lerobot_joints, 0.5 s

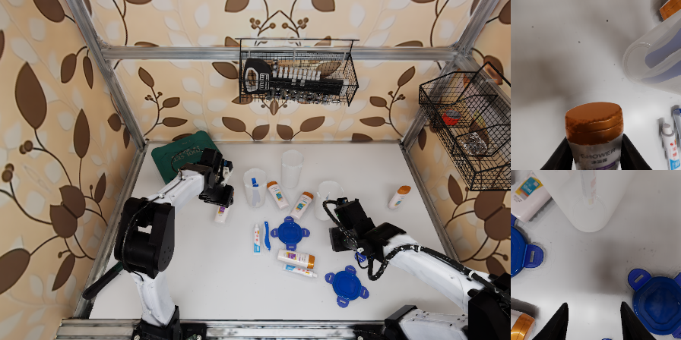R joints 29 73 40 -30 12 18, 270 -196 71, 49 4 -87, 13 -99 3, 50. L joints -15 108 78 -42 11 3, 402 174 73, 26 -26 -93, -35 -92 16, 41. Camera -119 61 887, 63 1 -78, 0 -100 -1
{"right_j1.pos": 28.5, "right_j2.pos": 72.9, "right_j3.pos": 40.2, "right_j4.pos": -30.3, "right_j5.pos": 12.1, "right_j6.pos": 18.0, "right_grip.pos": 53, "left_j1.pos": -14.5, "left_j2.pos": 108.0, "left_j3.pos": 78.5, "left_j4.pos": -41.6, "left_j5.pos": 10.8, "left_j6.pos": 3.5, "left_grip.pos": 44}

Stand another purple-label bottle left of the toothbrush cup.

{"right_j1.pos": 40.2, "right_j2.pos": 84.0, "right_j3.pos": 56.6, "right_j4.pos": -43.4, "right_j5.pos": 10.8, "right_j6.pos": 35.0, "right_grip.pos": 48, "left_j1.pos": -11.0, "left_j2.pos": 97.1, "left_j3.pos": 67.3, "left_j4.pos": -25.2, "left_j5.pos": 11.2, "left_j6.pos": 4.5, "left_grip.pos": 36}
